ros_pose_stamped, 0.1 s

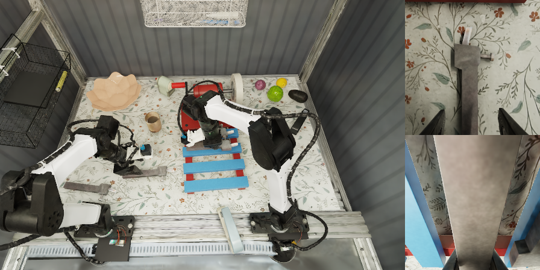R 282 -92 86, 1 -19 -98, 100 6 0, 24. L 198 194 84, 2 -49 -87, -100 -6 1, 54. Camera -177 -38 863, 54 -1 -84, -2 -100 -1
right_pose: {position: {x: 0.2821, y: -0.0915, z: 0.0857}, orientation: {x: 0.683, y: 0.724, z: -0.068, w: 0.070}}
right_gripper: {position: 0.0243}
left_pose: {position: {x: 0.1977, y: 0.1942, z: 0.0836}, orientation: {x: 0.705, y: -0.662, z: 0.183, w: 0.177}}
left_gripper: {position: 0.0542}

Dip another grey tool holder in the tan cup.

right_pose: {position: {x: 0.2824, y: -0.0905, z: 0.0792}, orientation: {x: 0.683, y: 0.724, z: -0.068, w: 0.070}}
right_gripper: {position: 0.0000}
left_pose: {position: {x: 0.1979, y: 0.1940, z: 0.0837}, orientation: {x: 0.705, y: -0.662, z: 0.184, w: 0.177}}
left_gripper: {position: 0.0544}
